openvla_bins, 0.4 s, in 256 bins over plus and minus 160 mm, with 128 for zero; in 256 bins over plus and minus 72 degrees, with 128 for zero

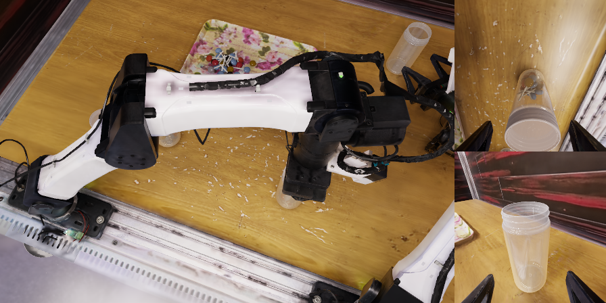R 429 -189 836, -43 -79 44, 90 -37 21, 77. L 131 39 657, 2 43 90, -21 89 -41, 77. Camera 735, 0 -42 -91

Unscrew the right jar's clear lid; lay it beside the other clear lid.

128 128 127 128 128 128 214 128 128 128 128 128 128 208
